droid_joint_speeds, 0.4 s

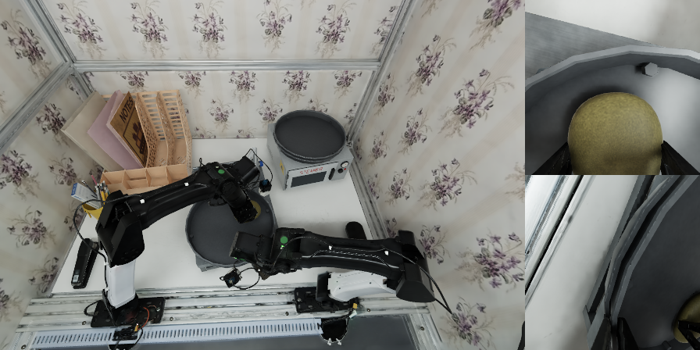R joints 73 67 51 -57 15 -51, 105 -84 129, 35 21 -91, 77 49 41, 5. L joints -52 114 99 -57 5 14, 268 -60 125, 13 -28 -95, -91 -40 -1, 68. Camera -151 -71 844, 62 -6 -78, -7 -100 2

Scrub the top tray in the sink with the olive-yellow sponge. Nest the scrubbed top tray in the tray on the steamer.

[0.00, 0.00, 0.00, 0.00, 0.00, 0.00, 1.00, -0.05, -0.23, -0.33, 0.19, -0.04, -0.06, 0.69]
